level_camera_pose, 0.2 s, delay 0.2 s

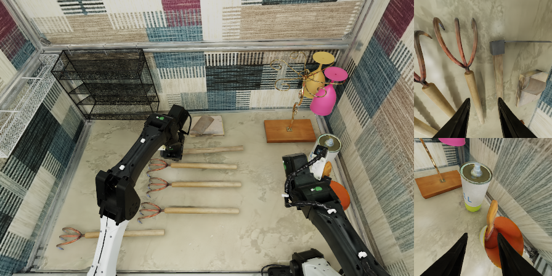R 313 722 371, 58 61 55, 78 -21 -59, 51. L -161 800 533, -1 97 22, 9 -22 97, 45. Camera 906, -4 80 60, 100 5 0
R578680343558561555578479441051 L460700383499597522509478597045

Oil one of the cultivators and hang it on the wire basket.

R578676344577555532551476417050 L457703378497599510500490599044
